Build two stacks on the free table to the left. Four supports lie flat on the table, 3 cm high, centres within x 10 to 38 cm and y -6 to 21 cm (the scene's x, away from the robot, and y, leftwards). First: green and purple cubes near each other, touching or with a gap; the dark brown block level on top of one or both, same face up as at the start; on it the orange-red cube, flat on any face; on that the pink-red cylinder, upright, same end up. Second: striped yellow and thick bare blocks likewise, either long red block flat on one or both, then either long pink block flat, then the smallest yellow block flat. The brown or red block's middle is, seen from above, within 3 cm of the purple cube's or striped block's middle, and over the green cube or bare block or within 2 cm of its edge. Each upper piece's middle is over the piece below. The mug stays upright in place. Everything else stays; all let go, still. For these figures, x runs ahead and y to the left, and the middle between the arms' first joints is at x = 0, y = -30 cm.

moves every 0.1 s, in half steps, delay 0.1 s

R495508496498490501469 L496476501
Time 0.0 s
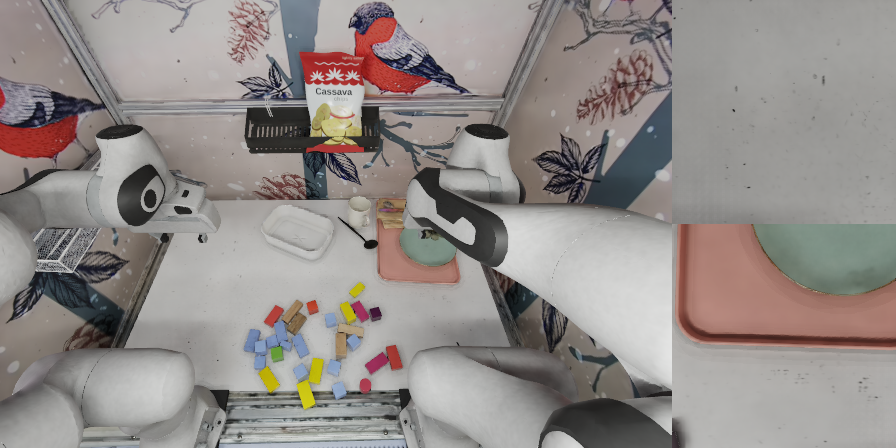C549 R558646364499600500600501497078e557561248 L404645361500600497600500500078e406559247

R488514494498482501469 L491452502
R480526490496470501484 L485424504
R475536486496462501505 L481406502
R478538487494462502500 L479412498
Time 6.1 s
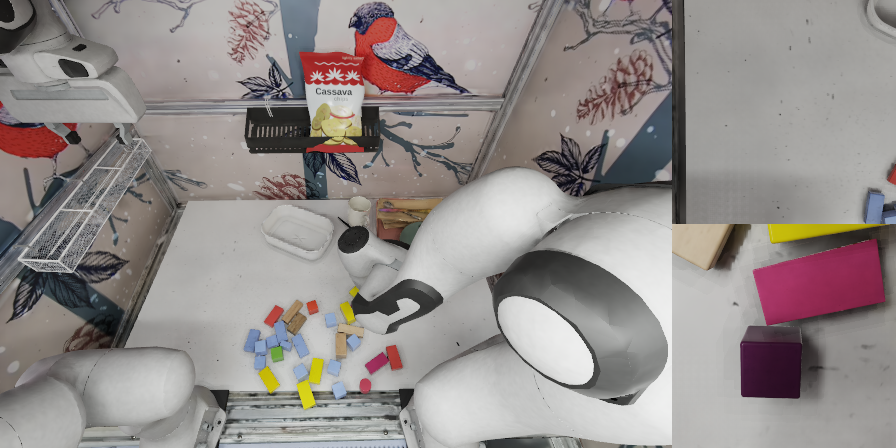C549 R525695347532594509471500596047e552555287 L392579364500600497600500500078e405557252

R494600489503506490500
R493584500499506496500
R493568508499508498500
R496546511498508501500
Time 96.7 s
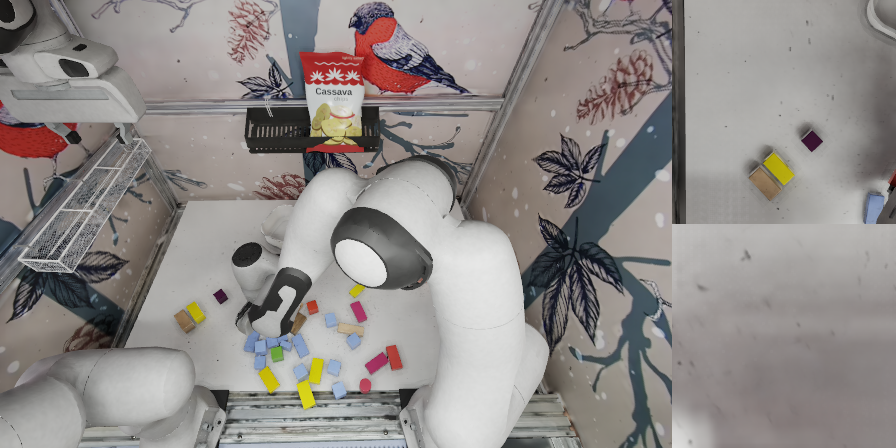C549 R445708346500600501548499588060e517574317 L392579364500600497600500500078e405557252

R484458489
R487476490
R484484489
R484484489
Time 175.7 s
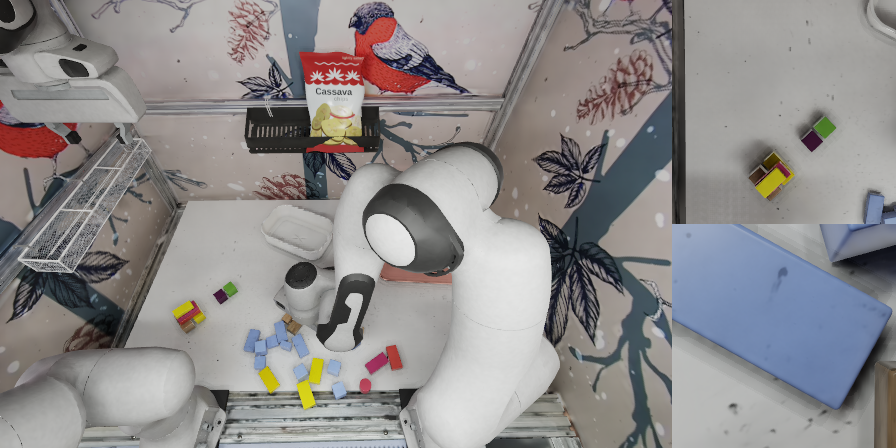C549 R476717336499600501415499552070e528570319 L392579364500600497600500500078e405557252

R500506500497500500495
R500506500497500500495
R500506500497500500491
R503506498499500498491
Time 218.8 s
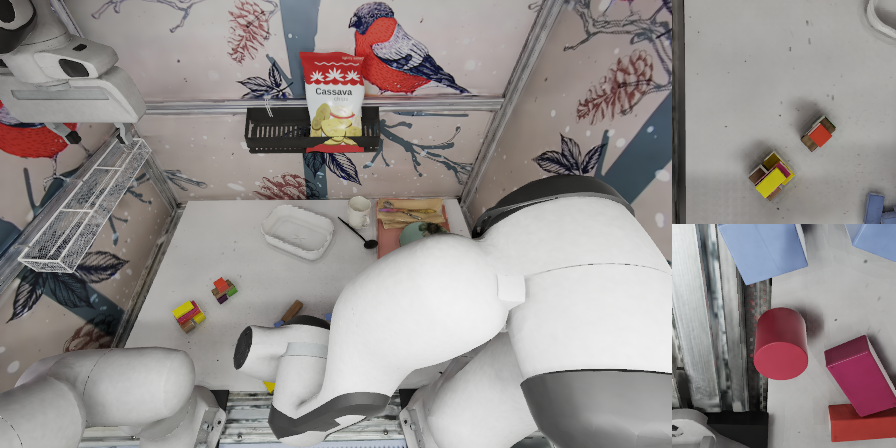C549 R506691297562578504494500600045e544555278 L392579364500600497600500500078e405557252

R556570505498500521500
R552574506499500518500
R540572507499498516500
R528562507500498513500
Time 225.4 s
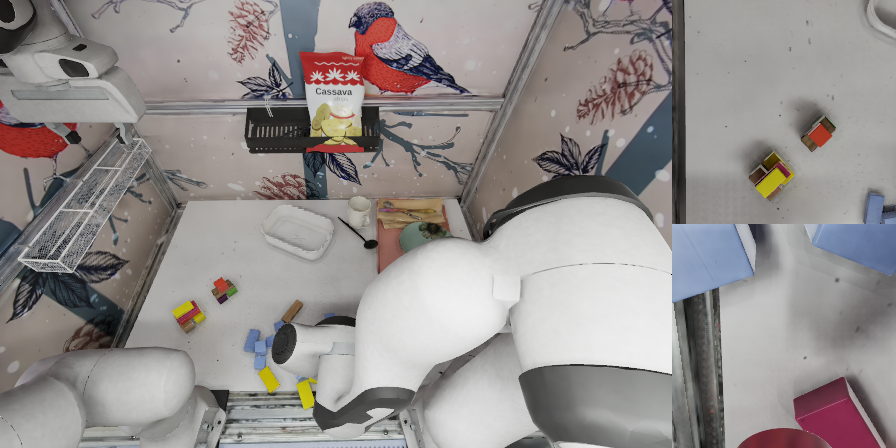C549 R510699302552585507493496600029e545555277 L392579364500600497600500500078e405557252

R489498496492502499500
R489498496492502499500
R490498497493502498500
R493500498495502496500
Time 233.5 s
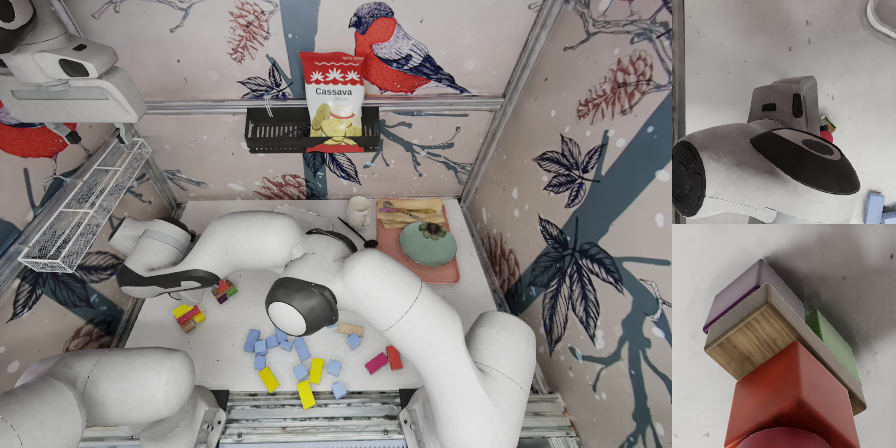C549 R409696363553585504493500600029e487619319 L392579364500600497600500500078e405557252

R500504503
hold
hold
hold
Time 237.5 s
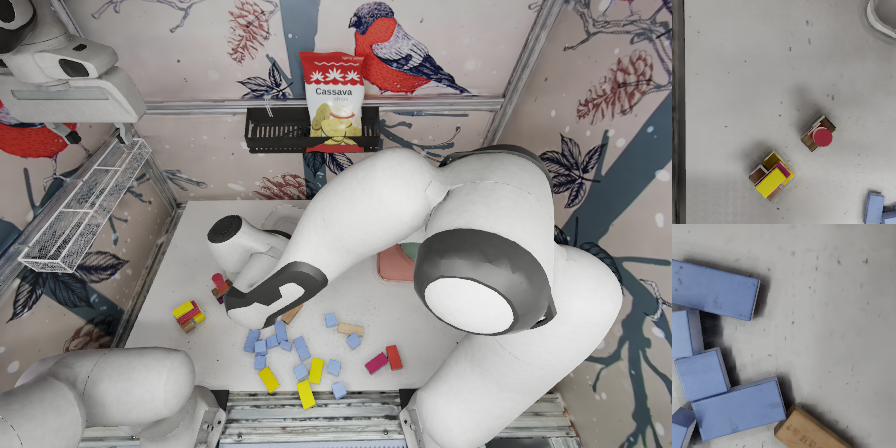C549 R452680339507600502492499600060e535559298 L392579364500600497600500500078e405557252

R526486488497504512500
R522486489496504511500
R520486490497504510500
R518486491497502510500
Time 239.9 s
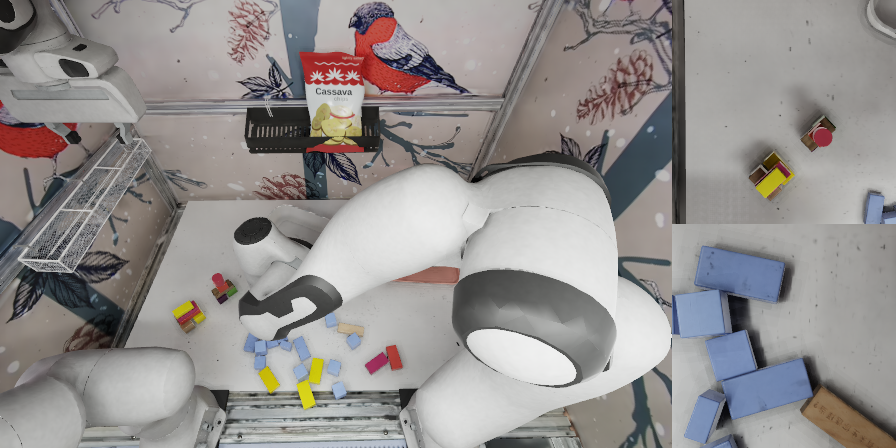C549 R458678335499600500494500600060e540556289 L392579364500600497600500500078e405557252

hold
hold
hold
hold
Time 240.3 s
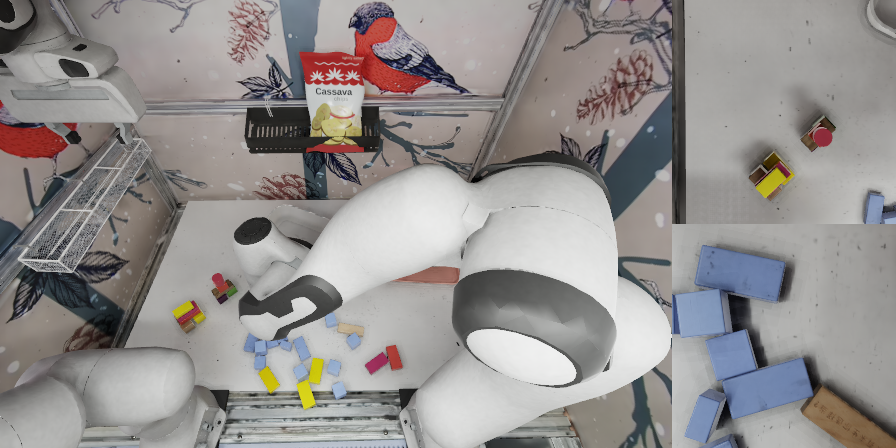C549 R458678335500600500494500600060e540556289 L392579364500600497600500500078e405557252

done
